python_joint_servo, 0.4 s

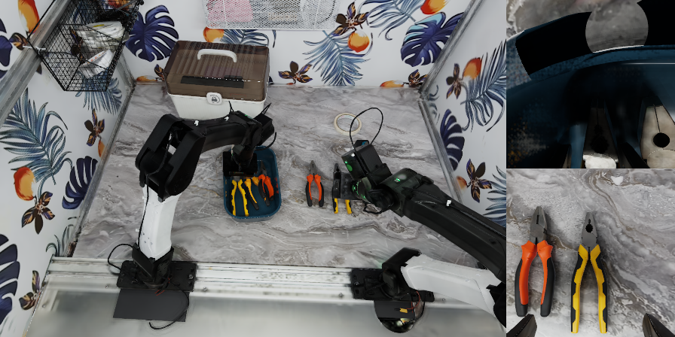R joints 35 59 39 -40 19 30, 237 -206 116, 57 1 -82, 0 -100 -1, 78. L joints -35 117 82 -59 -11 -42, 309 121 23, 5 20 -98, 11 -97 -20, 33. Camera -183 35 834, 54 3 -84, 4 -100 -1
right.servo_j([0.619, 1.034, 0.682, -0.701, 0.332, 0.525])
right.gripper.move(0.078)
left.servo_j([-0.615, 2.045, 1.432, -1.027, -0.191, -0.735])
left.gripper.move(0.033)

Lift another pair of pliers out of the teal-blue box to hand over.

right.servo_j([0.619, 1.034, 0.682, -0.701, 0.329, 0.525])
right.gripper.move(0.079)
left.servo_j([-0.614, 2.049, 1.424, -1.008, -0.172, -0.724])
left.gripper.move(0.032)
